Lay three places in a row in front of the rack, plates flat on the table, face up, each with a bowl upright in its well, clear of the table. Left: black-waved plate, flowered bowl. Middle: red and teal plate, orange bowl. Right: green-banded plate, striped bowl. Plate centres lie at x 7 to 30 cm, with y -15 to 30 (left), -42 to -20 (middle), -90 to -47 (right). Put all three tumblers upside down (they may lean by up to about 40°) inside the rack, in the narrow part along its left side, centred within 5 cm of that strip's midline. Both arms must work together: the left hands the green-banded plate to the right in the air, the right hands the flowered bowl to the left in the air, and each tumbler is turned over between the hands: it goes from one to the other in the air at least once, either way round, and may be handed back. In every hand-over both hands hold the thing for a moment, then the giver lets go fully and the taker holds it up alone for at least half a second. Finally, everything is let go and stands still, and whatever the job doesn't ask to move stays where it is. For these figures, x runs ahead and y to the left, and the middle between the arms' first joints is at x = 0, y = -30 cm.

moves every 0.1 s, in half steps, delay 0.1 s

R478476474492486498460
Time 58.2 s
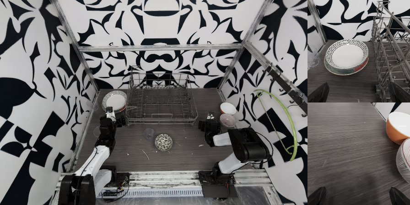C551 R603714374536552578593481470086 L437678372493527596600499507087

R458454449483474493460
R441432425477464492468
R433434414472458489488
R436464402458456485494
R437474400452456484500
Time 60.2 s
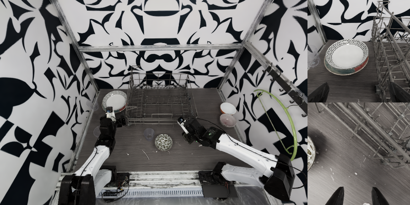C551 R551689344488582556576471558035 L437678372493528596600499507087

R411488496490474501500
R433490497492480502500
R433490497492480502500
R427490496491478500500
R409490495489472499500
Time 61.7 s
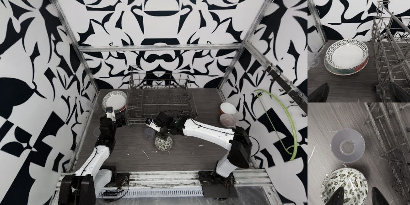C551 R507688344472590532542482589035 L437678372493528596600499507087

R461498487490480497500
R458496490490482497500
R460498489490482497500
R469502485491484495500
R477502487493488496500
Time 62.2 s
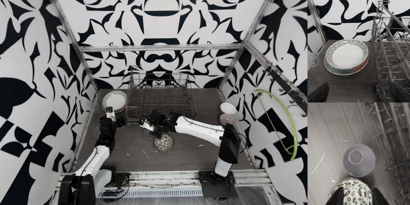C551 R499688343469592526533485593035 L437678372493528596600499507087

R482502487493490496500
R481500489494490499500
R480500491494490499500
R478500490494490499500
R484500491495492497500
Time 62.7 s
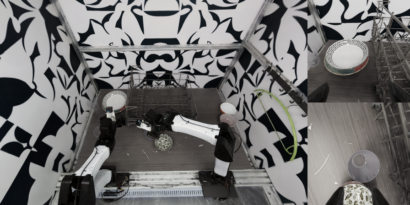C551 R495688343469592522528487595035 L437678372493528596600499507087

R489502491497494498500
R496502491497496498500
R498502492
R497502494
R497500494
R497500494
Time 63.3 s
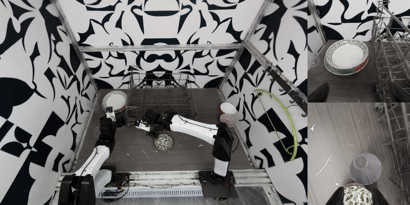C551 R494688342469593521526487596035 L437678372493528596600499507087

R497500496
hold
hold
hold
hold
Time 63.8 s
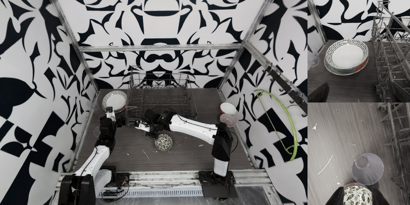C551 R493689342469593519525488596035 L437678372493528596600499507087

R492528498
R487558495
R487556495
R486568497
R480566503
R478564506
R477564508
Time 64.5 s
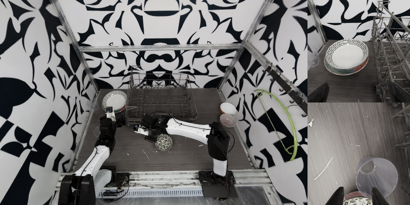C551 R491699340471594518523489597035 L437678372493528596600499507087

R477556512
R478550515504504505500
R486534513503504504500
R493522508
R500512504503504504476
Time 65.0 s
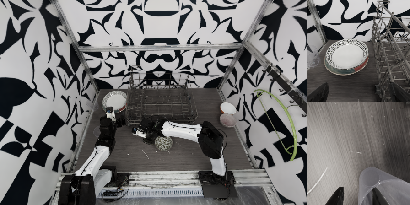C551 R488708341470594518523489597035 L437678372493528596600499507087

R501508503503504504476
R503508504502504501487
R503502504
R500498504
hold
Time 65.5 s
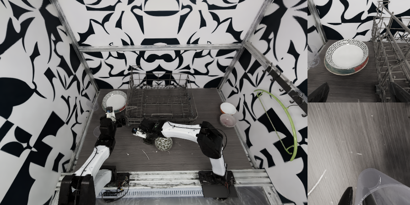C551 R487710341469593518524489596012 L437678372493528596600499507087

R502498501500500500488
R503500499500500500488
R503500499500500500491
R503500499500500500492
R503500499500500500492
R500486500
R495472502
R491444504
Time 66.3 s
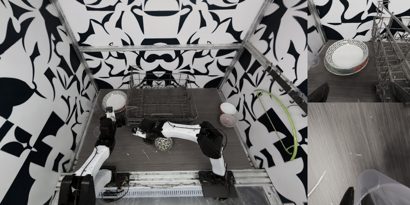C551 R487710342469593519525489596009 L437678372493528596600499507087

R485418506
R482398508
R487396507
R498432499
R507466495497500494492
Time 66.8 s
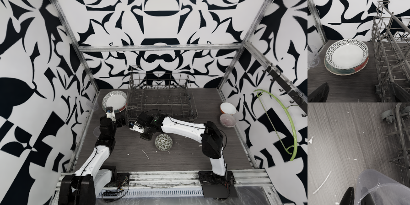C551 R483694344466592520525488596009 L437678372493528596600499507087

R512496491496500491492
R509500492497500494492
R502498497
R498496499
R498494499
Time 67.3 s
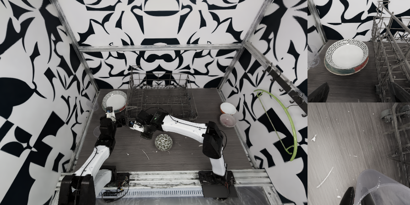C551 R485693343469593519525489596009 L437678372493528596600499507087

R496494500
R495496502
hold
hold
R502504501
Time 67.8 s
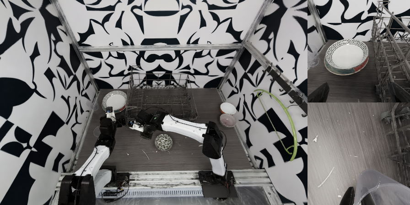C551 R484692343469593519525489596009 L437678372493528596600499507087

hold
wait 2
R515486490486492504492
R530470480472486509492
R527456472465490522492 L520486484497504485500
R522440473464496535492 L542472466495508468500
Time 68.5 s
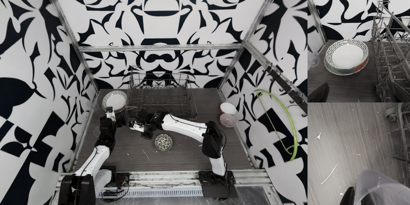C551 R486692342468594512523496597009 L437678372494528596600499507087

R506428469471504548492 L559456453493512455500
R487426465476508555492 L567448450492514445500
R472428473480514560492 L569454451487514442500
R464432482481518563492 L571468448480514441500
R464426494484522565492 L572472446480514441500
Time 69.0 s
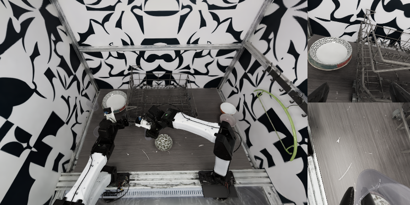C551 R489687337449586499528517594009 L447669363508528596596473500087

R467418502486524566492 L568468444480514441500
R470400517490526568492 L564464447483514440500
R473386528493526570492 L562460450483512440500
R481374542497526567492 L559462455484512443500
R490370550499524564492 L556460462485512446500
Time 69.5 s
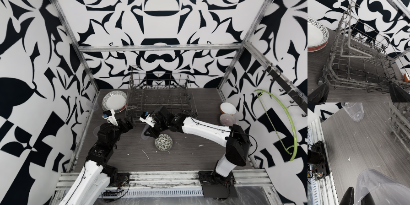C551 R487679338427568503537536586009 L460661353528528592581442493087

R493382542503518552492 L541472472488508456500
R502386542505514549492 L536470477491508458500
R509388542504512546492 L535466478493508459500
R514390545504514546492 L535464478493508459500
R525384542506512551492 L542460478494510453500
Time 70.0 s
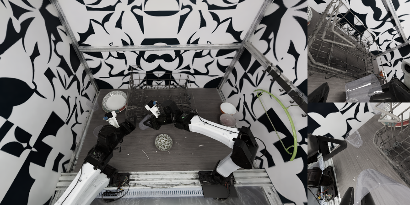C551 R487665348414549515540547579009 L468659348540527588563423495087

R532378532506508559492 L547452478494512449500
R527396517508504551492 L536456486498510458500
R532398504509498553492 L537454487499510453500
R537400491511492559492 L541454484499510449500
R535416487511492550492 L536462486500510459500
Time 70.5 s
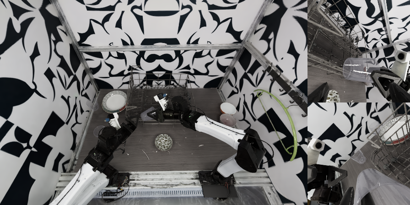C551 R492655355406528522534559573009 L475655345550520584542409497087

R537416479514488549492 L533466486498510458500
R535416471515486550492 L529466489497508460500
R540422465516484548492 L533468486497510460500
R532428472517488539492 L525472489501508470500
R527428472519488536492 L518474492501504473500
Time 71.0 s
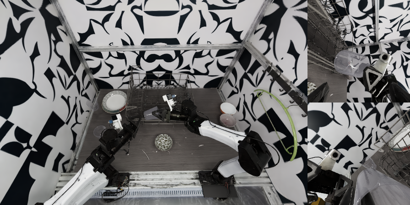C551 R498652354402508519519567572009 L481651342559511580521402498087

R527430469518490533492 L516476495500504475500
R530440471517490530492 L517478494499504477500
R531444474516492529492 L514478496501502478500
R531446474517492528492 L514482496500502479500
R531450474517494528492 L513484498500502479500
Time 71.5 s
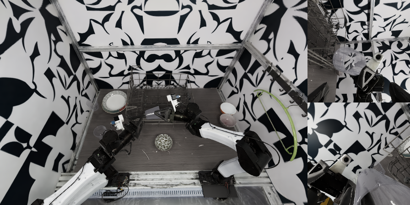C551 R501647352401494515507568573009 L484648341563504578508400498087

R528454475516494525492 L512486500499500481500
R523458479514496520492 L509486500501500487500
R519464483514496515492 L503490502500500491500
R515472486512498511492 L501492503501498494500
R513478489511498509492 L501492503
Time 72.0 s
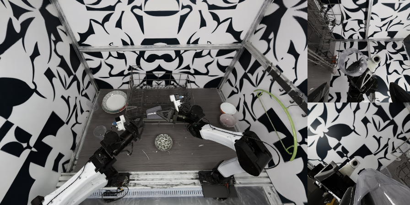C551 R503644350402485512499567575009 L486647340564501577501400500087

R512482491510500506492 L501492503
R512484491510500506492 L501496503
R509486492509500505492
R507486492507500504492
R506486494505500503492
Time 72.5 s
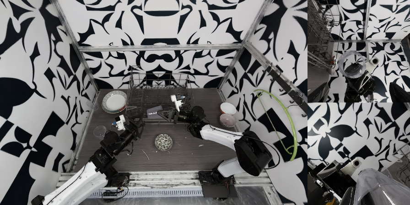C551 R504643349402483511497565576009 L486646340563499577499400499087

R505488496
R502494497
hold
R499506502
R499506502
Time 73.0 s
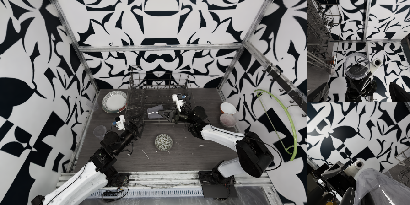C551 R505641348402481511496563578008 L486646340563499577499400499087

R499506502
R499504502
R499504502
R499504502
R499504502
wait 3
R499504502
hold
hold
L508500514
L517500528
L523496541
L524484543
L522466538509502492500
L524448532513502489500
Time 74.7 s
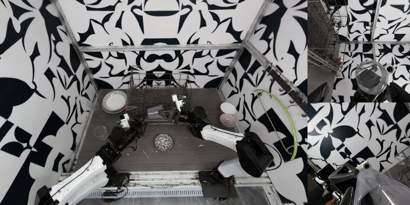C551 R505641349402481512497563577008 L490653347562507578505400505087

L518442517516504488500
R495500493 L520444514513506489500
R492502486501492498492 L520448509513506489500
R491502483501490498492 L525452509512506491500
R491502483501490498492 L522450506512506491500
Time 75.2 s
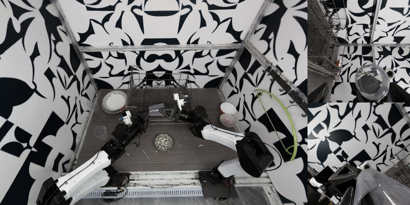C551 R507641352403480517501563577008 L492653352561505579503400504087

R488502480501490498492 L526452503511508492500
R488502480501490498492 L527454501511508492500
R492502482501490498492 L529458502510508494500
R491502479501488498492 L533460503510510494500
R490502476501488498492 L531460499508510493500
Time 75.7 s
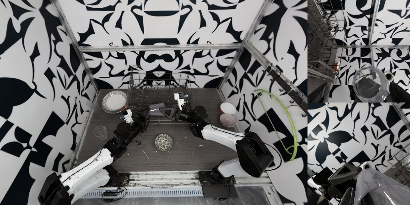C551 R507641353404480519502564577008 L493652354559503581502400502087

R488502473501486498492 L529460493507512495500
R487504470502484497492 L526462490507514495477
R492500482501490498492 L519466490506512497478
R508494511 L508476493505506498488
R510488519503508504492 L507482495504506500500
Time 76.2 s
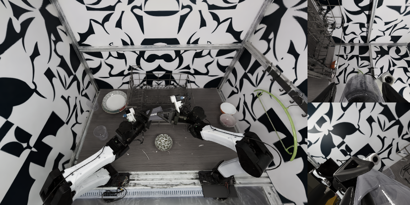C551 R504643347402483508495564577008 L497650355561502579501400501065

R510488519503510504492 L504482497
R508488518503510504492 L503484499
R506490517503508504492 L500488500503500499460
R505490512503508504492 L497494501503498499460
R503492511501506503492 L497494501501498498460
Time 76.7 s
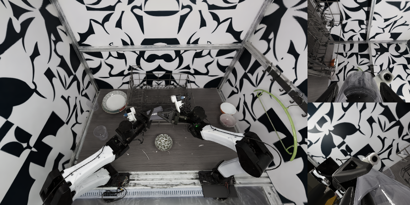C551 R505642347402483508495563577008 L498649354564501577501400500059

R503494511501506503492 L496494503501498498460
R503494511501506503492 L496494503501498498460
R503494511501506503492 L497496501
R503496511 L497496501
R503496511 L497496501
R503496511 L497496501
R501496510
R501496510
R501496510
R502496508
R502496508499504502528
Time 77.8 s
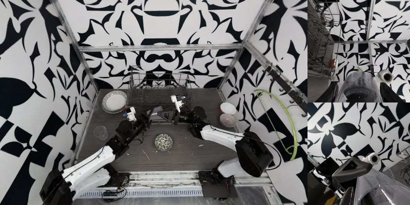C551 R505642347402482508495563578008 L498648354564501577502400500059

R502496508499504502528
R501498503500502500521
R490512476497486494500
R485516469497482494500 L502506501
R487516470497482494500 L502506501
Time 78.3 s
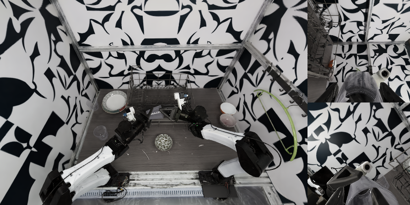C551 R507639353404478518501562578035 L497647354563499578500400499059

R518522469498484492500 L502506501
R549528470498486492500 L504506500
R577532472497490494500 L504506500
R594526472499492497500 L504506500
R562514471501490498500
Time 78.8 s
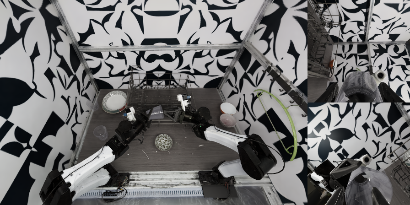C551 R514643351403481516500564577035 L497648354563500578500400500059

R529508468503488499500 L496502519499498518490
R508502470503488499500 L493504537497496533490
R503506474503490499500 L490506554494494547490
R503508479501492498500 L486514557494494556490
R502510480501494498500 L486528554490496563490
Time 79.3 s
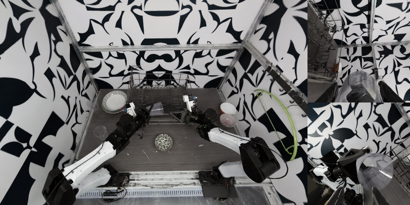C551 R520643350403481513498563578035 L497645360561507579512401500059

R502508485 L485538551486496566490
R501502489 L482542552486494566490
R502498497 L481542551486494566490
L476542551486492566490
L471538552488490567490
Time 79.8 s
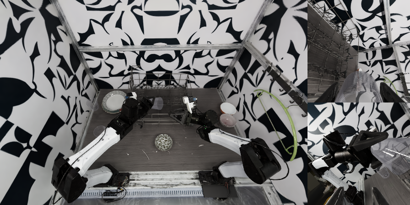C551 R520644347402481511497563578035 L496646372553530580545411504059

L465538554488488567490
L460538555489488569490
L456544558489488569490
L452546560489486569490
L447552562489486569490
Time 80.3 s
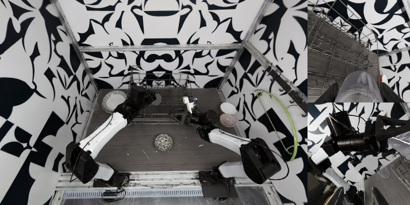C551 R520644347402481511496562578035 L495648384536548580572431509059

L446554564489486569490
L442556566489486569490
L440556570489486569490
L448544544490488554490
L448544544490490554490
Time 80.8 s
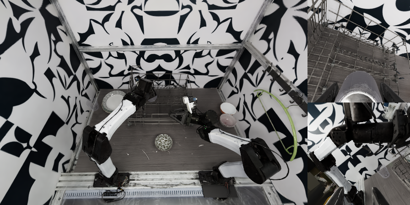C551 R520644347402481511496562578035 L490656399512560579591460516059

L446542548489488556490
L453530542492490546490
L448542547490488550490
L443548548489488556490
L451534542492488546490
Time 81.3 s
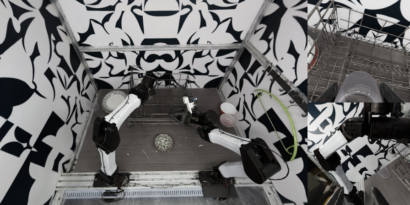C551 R520644347402481511496562578035 L486662409495563578597484519059

L448540547489488551490
L445542549489488556490
L452530540491488548490
L447540541489488551490
L443544544486486557490
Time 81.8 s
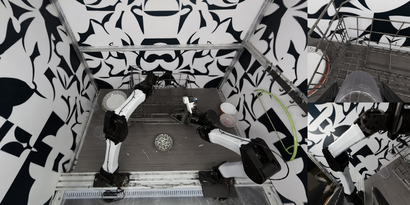C551 R520644347402481511496562578035 L482667421478561576597507522059

L449532538490488547490
L446542534488488542490
L445546524488488537490
L449538529491490532490
L455534523492490527490
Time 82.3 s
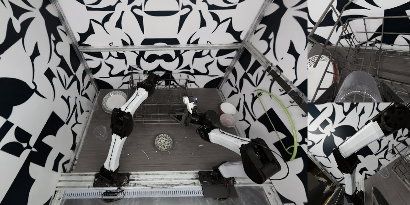C551 R520644347402481511497562578035 L477673430465557574593526524059

L462532518494492519490
L464526514496492516490
L468524512497492514490
L471524511498492512490
L473526512498492512490
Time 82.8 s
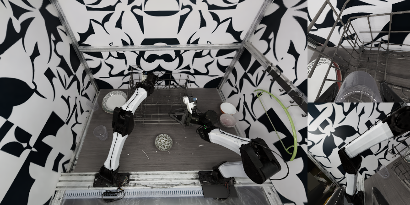C551 R520644347402481511497562578035 L474677434461556573592531525059

L474524510499494511490
L473522512499494511490
L474522510497492510490
L476526505495492509490
L479526500495494509490
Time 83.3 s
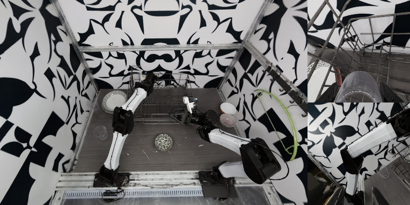C551 R520644347402481511497562578035 L473679437460555573591532525059

L480522495494494510490
L481518494495494509490
L481516494495494509490
L481516494495494509490
L481516494495494509490
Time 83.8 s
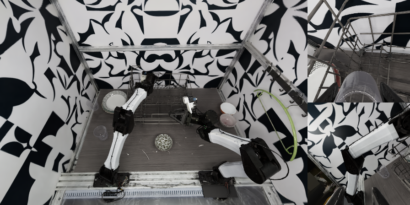C551 R520644347402481511497563578035 L472680437460555573591532525059

L484512496496494507490
L490510497497496505490
L495508497
L499510497
L502510497
